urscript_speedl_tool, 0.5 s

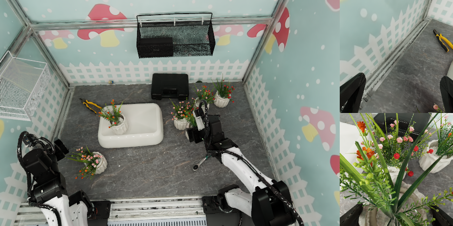R 131 808 465, -31 61 73, 92 -1 40, 86. L -495 725 324, -55 37 75, 81 0 59, 91. Camera 957, 1 83 56, 100 -1 0

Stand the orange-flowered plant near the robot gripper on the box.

speedl(in_tool([0.068, -0.073, 0.003, 0.19, -0.01, -0.15]), a=5) # right
rq_move(79) # right
speedl(in_tool([0.000, 0.000, 0.000, 0.00, 0.00, 0.00]), a=5) # left
rq_move(1) # left
